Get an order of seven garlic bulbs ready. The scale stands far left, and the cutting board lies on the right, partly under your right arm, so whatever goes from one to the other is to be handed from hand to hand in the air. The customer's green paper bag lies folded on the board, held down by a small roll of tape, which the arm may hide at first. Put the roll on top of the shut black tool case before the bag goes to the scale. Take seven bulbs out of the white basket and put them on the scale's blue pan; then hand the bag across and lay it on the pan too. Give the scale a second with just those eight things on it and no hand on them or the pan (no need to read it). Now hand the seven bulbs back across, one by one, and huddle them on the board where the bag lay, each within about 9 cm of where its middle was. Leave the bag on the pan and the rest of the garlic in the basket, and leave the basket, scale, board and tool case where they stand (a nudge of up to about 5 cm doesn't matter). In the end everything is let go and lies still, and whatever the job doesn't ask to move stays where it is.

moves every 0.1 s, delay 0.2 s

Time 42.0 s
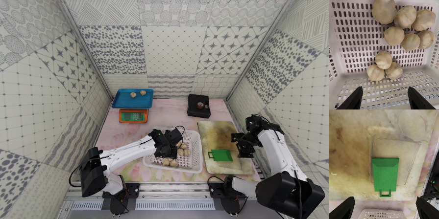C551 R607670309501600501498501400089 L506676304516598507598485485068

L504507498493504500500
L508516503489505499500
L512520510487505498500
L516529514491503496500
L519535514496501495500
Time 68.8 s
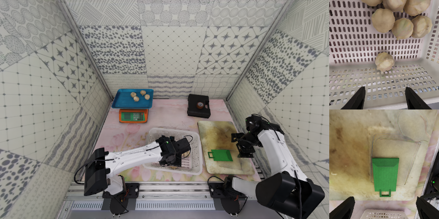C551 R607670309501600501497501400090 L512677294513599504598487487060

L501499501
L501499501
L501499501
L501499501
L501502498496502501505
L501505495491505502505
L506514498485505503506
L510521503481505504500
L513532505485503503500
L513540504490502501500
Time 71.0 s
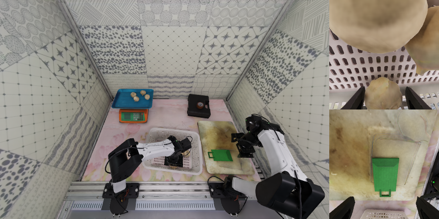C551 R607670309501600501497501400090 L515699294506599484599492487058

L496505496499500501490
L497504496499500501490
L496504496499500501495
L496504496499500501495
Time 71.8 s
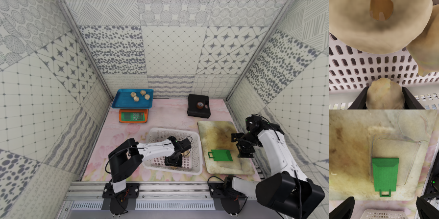C551 R607670309501600501497501400090 L515700294506599484599492487049

L497504496
L497504496
L497504496
L492497494497500504500
L487490491496500506500
L482473489495500508500
L478456487494500510500
L482431490496501508500
L489411495499501504500
L492406510504503499500
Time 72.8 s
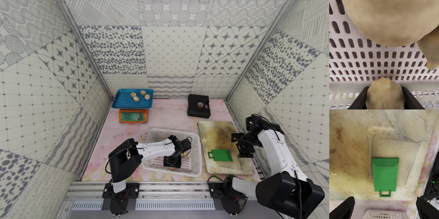C551 R607670309501600501497501400090 L512696291498598480599499487049

L490412522509504496500
L478433543515505497500
L470450563520505497500
L461461580525504498500
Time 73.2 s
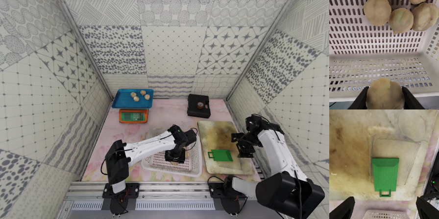C551 R607670309501600501497501400090 L514672294501598483599496484049

L459464588528504497500
L460463590530504496500
L463461592532504495500
L465460594533504495500
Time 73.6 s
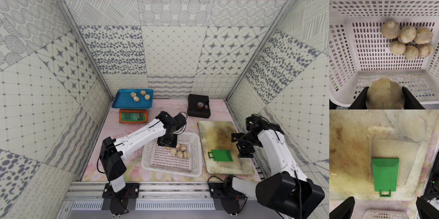C551 R607670309501600501497501400090 L505666313501600496599498485049

L465459595533504495500
L464459596533503495500
L464458597534502496500
L464460598534502497500
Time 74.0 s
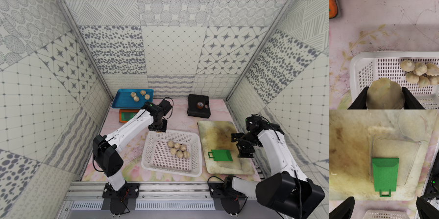C551 R607670309501600501497501400090 L492663338503599516599499486049

L464463599533501498500
L464468600532501499500
L463469599531500499500
L462468597531500499500
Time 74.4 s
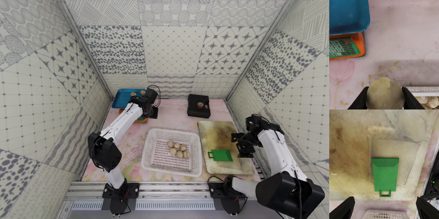C551 R607670309501600501497501400090 L477658366506591541599499488049

L462465595531499498500
L466468584527499499500
L470472573523499499500
L477488556514500500500
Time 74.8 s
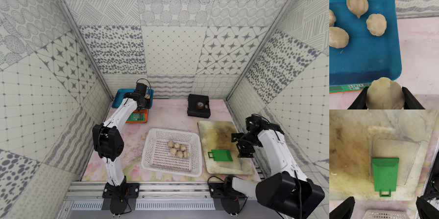C551 R607670309501600501497501400090 L464660391504582557600500492049

L480503544508500500500
L486509531504500501500
L489510521502500501500
L493499517504500501500
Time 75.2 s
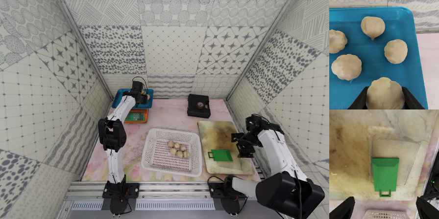C551 R607670309501600501497501400090 L457666405503580560600500494049

L494492515505500501500
L494492514505500501500
L494492514505500501500
L494493513505500501518
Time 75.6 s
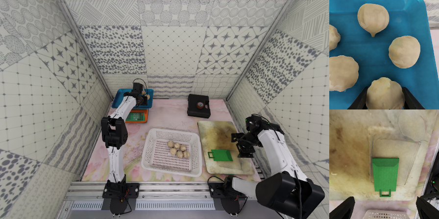C551 R607670309501600501497501400090 L457671407503582557600500495049

L494494513505500501518
L494492512505500501512
L494487512506500501500
L493487512506500501500
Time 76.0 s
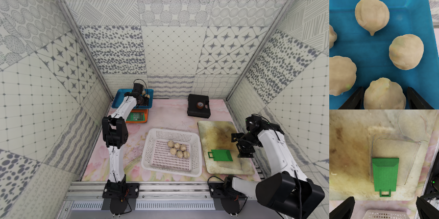C551 R607670309501600501497501400090 L457673407503582557600500495065

L494487512506500500500
L494487511506500500500
L495487510505500500500
L498489507504500500500
L500491505503500500500
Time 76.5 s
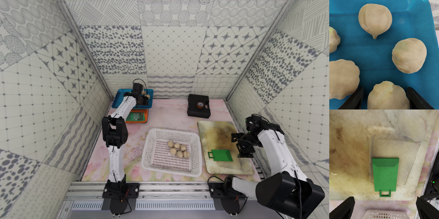C551 R607670309501600501497501400090 L455672408502581558600501495065

L501497501
hold
hold
L500498493497500500500
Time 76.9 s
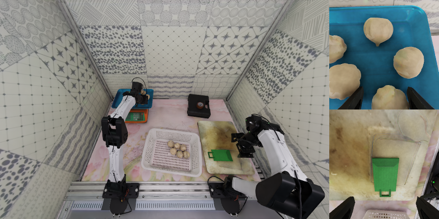C551 R607670309501600501497501400090 L455670410502579561600501495065

L499495488495500501500
L499479483495499501500
L498463479496498500500
L502454476499495499500
L507451473501492497500
L521461459501488496500
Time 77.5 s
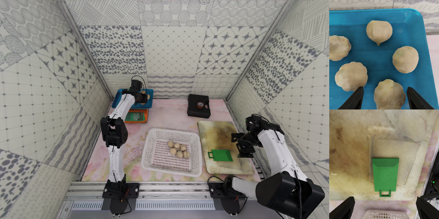C551 R607670309501600501497501400090 L455666409502581559600501495065

L533467449502486495500
L543481434500484495500
L546490430499483495500
L544496430499482495500
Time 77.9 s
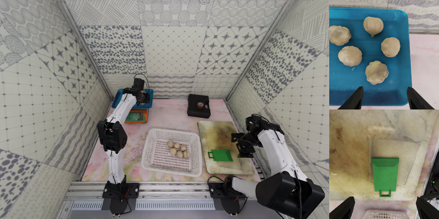C551 R607670309501600501497501400090 L460658400501581559600499501065

L540498431498481495500
L537499431498480496500
L535499429498480496500
L534502427497480497500
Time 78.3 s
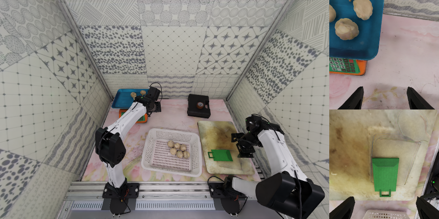C551 R607670309501600501497501400090 L482657376499583555599494510065

L532504426497480498500
L530505427497480499500
L527506427497480500500
L525508428496481501500
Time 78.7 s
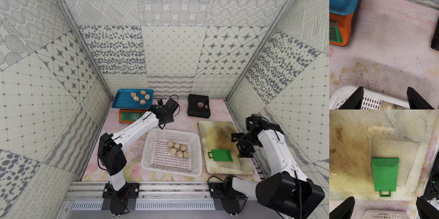C551 R607670309501600501497501400090 L501659354498585553597490520065

L526508431497481502500
L530510435497483502500
L531512436497484503500
L531514445499488502500
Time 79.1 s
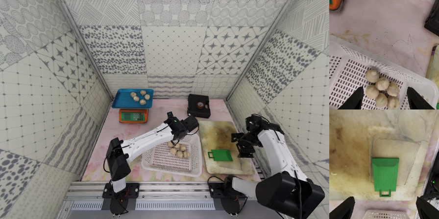C551 R607670309501600501497501400090 L516660333497587549595487528065

L529516455500491502500
L516526473501495503500
L508534487502497504500
L492533497502498507500
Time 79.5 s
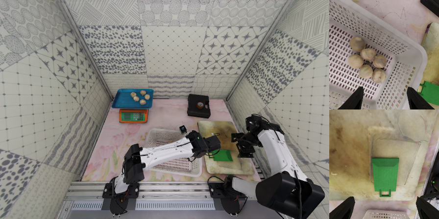C551 R607670309501600501497501400090 L536666312499589546593483534065

L484530502501498509500
L483519502502498509500
L485510502502498508500
L486505503502498507500
